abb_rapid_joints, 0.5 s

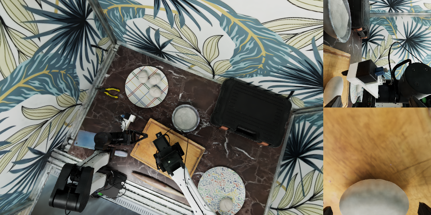R joints 56 129 111 -71 2 4, 247 63 60, 0 0 -100, 78 -62 0, 90. L joints 14 92 12 79 76 -89, 279 204 151, 47 -88 -1, 1 -1 100, 77. Camera 331 141 909, 14 6 -99, 42 -91 0
T_ROB_R: MoveAbsJ [55.9,129.5,111.3,-71.2,1.7,4.2], vmax, fine, tool0;
T_ROB_R: g_MoveTo 90.3;
T_ROB_L: MoveAbsJ [14.0,92.0,11.8,79.4,75.5,-89.1], vmax, fine, tool0;
T_ROB_L: g_MoveTo 77.1;

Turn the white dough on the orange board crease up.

T_ROB_R: MoveAbsJ [55.9,130.6,109.2,-68.6,1.8,4.7], vmax, fine, tool0;
T_ROB_R: g_MoveTo 90.8;
T_ROB_L: g_MoveTo 77.7;
